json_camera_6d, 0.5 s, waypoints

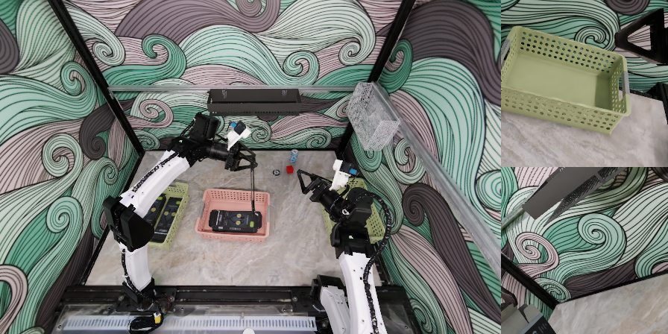R 181 26 683, -49 -65 57, 65 17 75, 83. L 8 -24 716, 95 23 21, 6 52 -85, 58. Camera 883, -1 -65 -76
{"right": {"position": [0.181, 0.026, 0.683], "rotation": [0.582, -0.739, -0.339, 0.645, 0.167, 0.745], "gripper": 0.083}, "left": {"position": [0.008, -0.024, 0.716], "rotation": [0.310, -0.821, -0.479, 0.064, 0.521, -0.851], "gripper": 0.058}}

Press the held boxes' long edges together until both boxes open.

{"right": {"position": [0.107, 0.023, 0.633], "rotation": [0.622, -0.773, -0.127, 0.192, -0.007, 0.981], "gripper": 0.084}, "left": {"position": [-0.007, -0.097, 0.614], "rotation": [0.021, -0.984, -0.177, -0.087, 0.175, -0.981], "gripper": 0.051}}
